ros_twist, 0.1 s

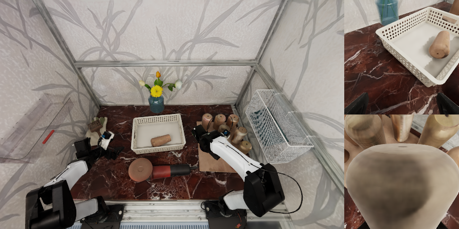R 266 -300 142, 30 -52 -80, -83 -55 5, 59. L 328 274 127, 68 -55 -48, -62 -78 1, 95. Camera -91 -45 878, 64 -1 -76, -4 -100 -1

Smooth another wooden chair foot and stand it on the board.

right_twist: {linear: {x: 0.020, y: -0.090, z: -0.057}, angular: {x: -0.62, y: -0.31, z: -0.20}}
right_gripper: {position: 0.019}
left_twist: {linear: {x: 0.000, y: 0.000, z: 0.000}, angular: {x: 0.00, y: 0.00, z: 0.00}}
left_gripper: {position: 0.095}
